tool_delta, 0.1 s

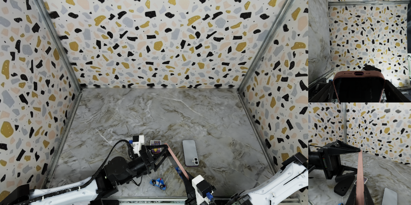R 115 603 193, -49 2 87, 87 -8 49, 9. L 47 626 287, 88 -7 48, -5 -100 -4, 74. Camera 889, 1 76 65, 100 -1 0

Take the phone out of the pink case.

R504503500497502502517 L500500500500501500481
